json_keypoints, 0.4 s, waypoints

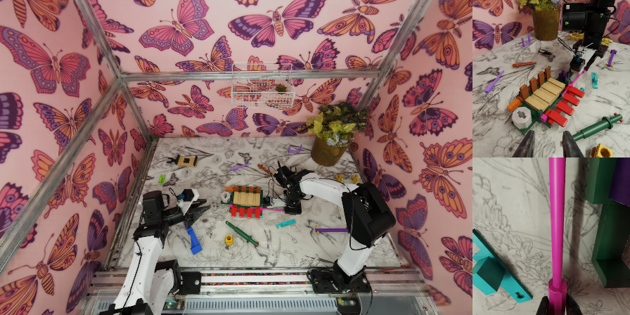R 267 -164 34, 0 -6 -100, 100 -10 0, 12. L 225 186 184, 48 -84 -27, -87 -50 0, 28. Camera -120 61 885, 63 1 -78, -1 -100 -2
{"right": {"points": [267.2, -156.6, 153.4, 251.1, -162.3, 33.6, 282.5, -165.3, 33.7]}, "left": {"points": [167.5, 286.4, 216.8, 203.7, 174.2, 184.1, 245.5, 198.0, 184.0]}}

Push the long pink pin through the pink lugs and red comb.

{"right": {"points": [272.6, -128.9, 157.5, 259.5, -123.8, 37.4, 289.0, -126.1, 37.8]}, "left": {"points": [167.4, 286.2, 216.9, 204.1, 174.2, 184.3, 244.9, 197.5, 184.2]}}
